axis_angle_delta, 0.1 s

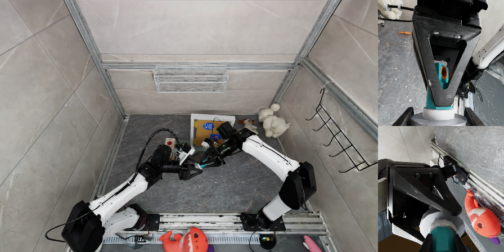R 196 -6 251, -39 82 -42, -7 -48 -87, 23. L 184 20 239, 6 -96 -27, -87 -19 46, 52. Camera -120 63 901, 64 0 -77, 0 -100 0

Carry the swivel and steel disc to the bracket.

right position: 0.0 0.0 0.0; rotation: 0.38 -0.81 0.45 0.9; gripper: 0.0
left position: -0.2 0.0 0.1; rotation: -0.30 -0.73 -0.62 0.6; gripper: 1.2
